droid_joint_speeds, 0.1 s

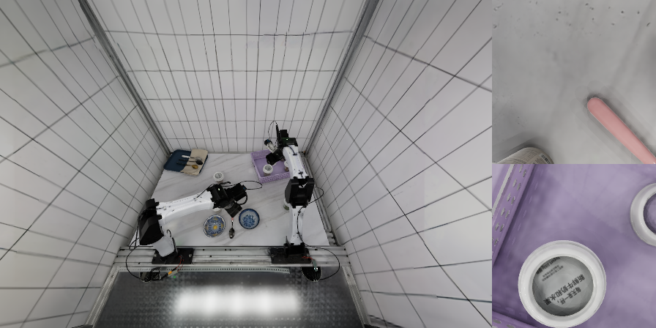R joints 3 126 131 -70 -9 -32, 509 -249 191, 38 19 -90, 58 -81 8, 72. L joints -61 99 82 -60 -19 -10, 229 11 142, 39 -4 -92, -69 -67 -26, 90. Camera -127 -78 901, 64 0 -77, 0 -100 0

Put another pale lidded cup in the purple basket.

[-0.20, 0.00, 0.07, -0.31, -0.20, -1.41, 0.32, 0.86, -0.25, -0.33, 0.51, 0.29, 0.27, 0.02]
